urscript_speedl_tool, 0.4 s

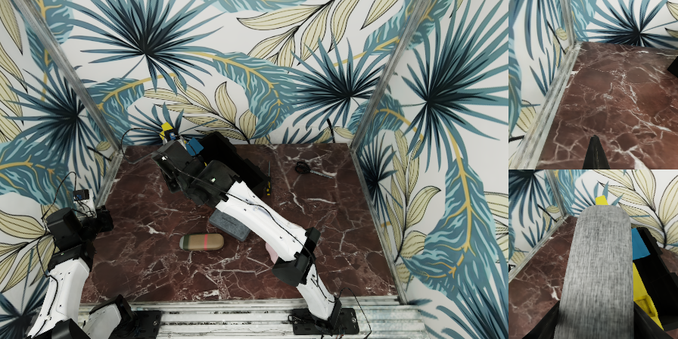R -200 554 421, -41 58 70, 87 4 48, 61. L -497 744 392, -16 48 86, 98 0 18, 0. Camera 925, 0 80 60, 100 0 0

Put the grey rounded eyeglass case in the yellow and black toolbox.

speedl(in_tool([0.032, 0.110, -0.004, 0.04, -0.02, -0.04]), a=5) # right
rq_move(119) # right
speedl(in_tool([0.000, 0.000, 0.000, 0.00, 0.00, 0.00]), a=5) # left
rq_move(255) # left
